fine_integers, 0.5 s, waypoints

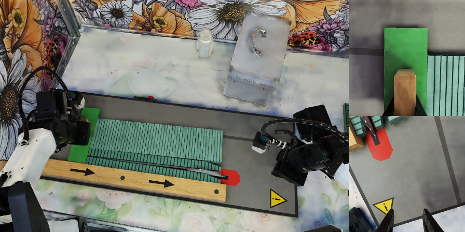R 198 -215 137, 12 24 -96, 89 -45 0, 37. L 308 342 78, 40 -6 -91, -8 -100 3, 20. Camera -37 37 896, 45 3 -89, 3 -100 -2
19829,-21512,13733,-25324,-15601,-3512,3699,30803,34247,7798,30232,-1101,6343,1987

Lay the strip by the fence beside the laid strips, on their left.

19825,-21505,13727,-25315,-15587,-3580,3746,29988,27003,7195,29157,-1251,5424,0
